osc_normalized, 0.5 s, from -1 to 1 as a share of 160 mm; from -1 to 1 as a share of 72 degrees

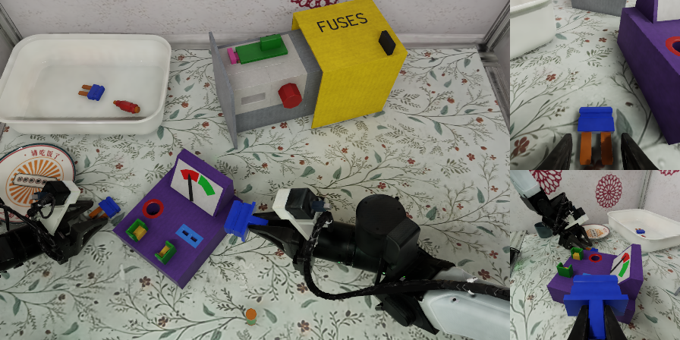R 232 -6 153, 32 93 -20, 94 -33 -2, 12. L 304 305 23, 61 -64 -47, -72 -69 -1, 43. Camera 15 5 708, 49 -1 -87, -1 -100 0

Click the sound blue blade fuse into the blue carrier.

[-0.002, -0.005, 0.001, 0.002, 0.003, -0.003, 1.00, 0.000, -0.004, -0.004, 0.001, 0.005, -0.001, 1.00]
